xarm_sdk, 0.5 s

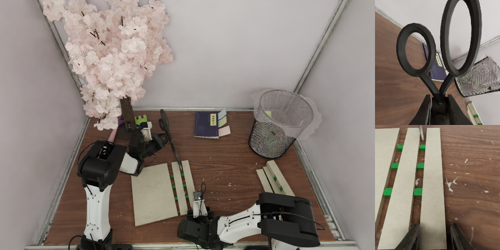R 169 -29 15, 77 15 -61, 19 -98 0, 39. L 482 105 95, 74 -66 -14, -28 -49 82, 22. Camera -148 24 888, 66 -1 -75, 0 -100 2
right.set_servo_cartesian([169.4, -29.0, 14.8, -179.6, -52.1, 10.6])
right.set_gripper_position(364)
left.set_servo_cartesian([481.8, 105.2, 94.9, 99.8, -33.2, 42.7])
left.set_gripper_position(208)

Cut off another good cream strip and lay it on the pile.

right.set_servo_cartesian([169.2, -28.2, 14.5, -180.4, -51.7, 11.7])
right.set_gripper_position(363)
left.set_servo_cartesian([483.5, 106.3, 95.9, 99.7, -34.0, 43.2])
left.set_gripper_position(0)
